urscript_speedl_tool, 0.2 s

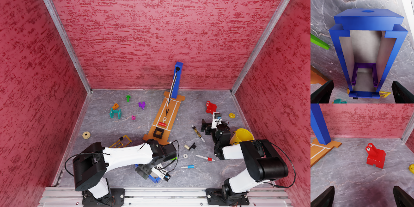R 354 793 517, 5 30 95, 100 -5 -4, 89. L -30 821 263, -17 97 17, -61 3 -79, 89. Camera 893, 1 77 64, 100 -1 0

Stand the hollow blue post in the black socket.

speedl(in_tool([0.000, 0.000, 0.000, 0.00, 0.00, 0.00]), a=5) # right
rq_move(0) # right
speedl(in_tool([0.001, 0.000, 0.002, 0.00, 0.00, 0.00]), a=5) # left
rq_move(0) # left
